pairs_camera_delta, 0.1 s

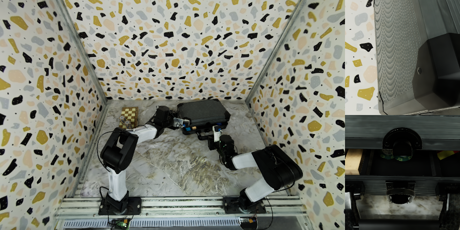R 248 137 942, -19 -38 90, 98 -15 14, 47. L 47 15 931, 65 -20 73, -1 96 28, 63. Camera 877, 2 -65 -76

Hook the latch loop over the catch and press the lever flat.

R: position x=+0 y=+0 z=+0 grip=-1 | L: position x=+17 y=-11 z=-13 rotation rx=-18.1 ry=-2.0 rz=-18.7 grip=-15
